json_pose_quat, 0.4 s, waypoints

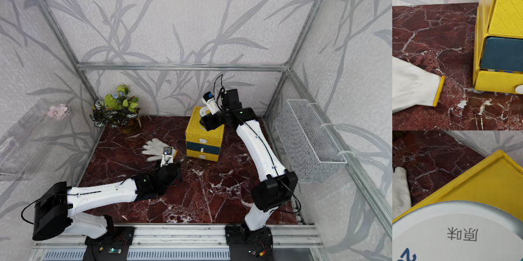R 424 -128 317, 59 46 -66, 63 -78 2, 78. L 278 40 181, 88 -13 -45, -14 -99 1, 60. Camera -122 -65 887, 64 -1 -77, 0 -100 1
{"right": {"position": [0.424, -0.128, 0.317], "rotation": [0.130, -0.857, -0.309, -0.391], "gripper": 0.078}, "left": {"position": [0.278, 0.040, 0.181], "rotation": [0.041, 0.850, -0.057, 0.522], "gripper": 0.060}}

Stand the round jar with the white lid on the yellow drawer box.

{"right": {"position": [0.509, -0.124, 0.290], "rotation": [0.143, -0.855, -0.325, -0.377], "gripper": 0.037}, "left": {"position": [0.257, -0.050, 0.217], "rotation": [0.056, 0.834, -0.080, 0.543]}}
